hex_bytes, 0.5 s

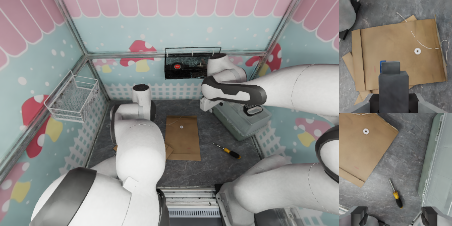R 255 576 511, 20 97 -14, 83 -10 55, 61. L -144 674 441, -7 100 -7, -39 4 92, 26. Camera 887, -1 78 63, 100 1 0

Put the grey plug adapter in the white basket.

6C97FCACB7FE7196CE45292A9485917E28768CCFFF
